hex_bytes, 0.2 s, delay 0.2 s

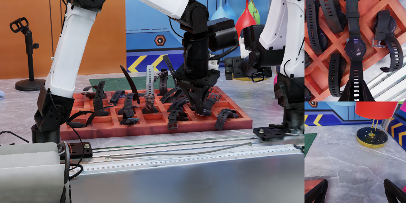R 289 389 1545, -5 40 92, 100 -4 7, 96. L 114 389 1225, 6 94 32, 86 11 -50, 19. Camera 471, 0 30 95, 100 0 0

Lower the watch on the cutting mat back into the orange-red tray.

8008008008008008000007EE80F81C804806800DA9
